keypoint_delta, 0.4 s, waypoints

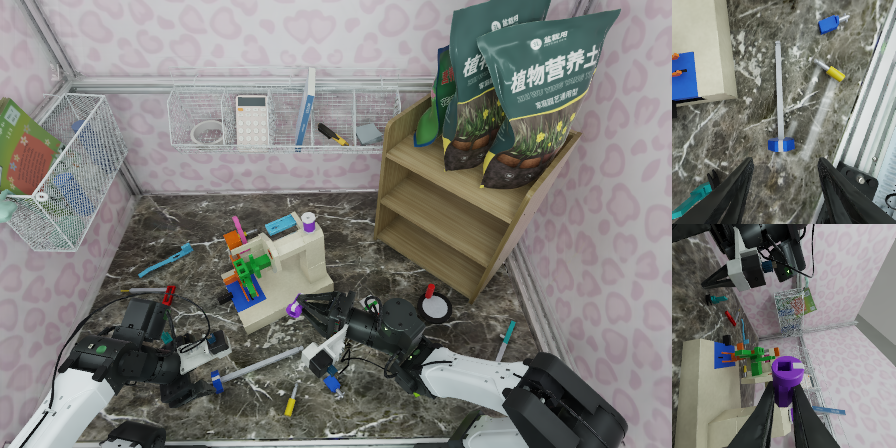R -67 648 347, -93 -6 35, 12 -98 15, 18. L -266 776 263, 44 88 18, 38 1 -93, 64. Camera 879, -1 77 64, 100 1 0

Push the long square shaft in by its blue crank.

R502504500502487504498523500 L490519500490505504491505495
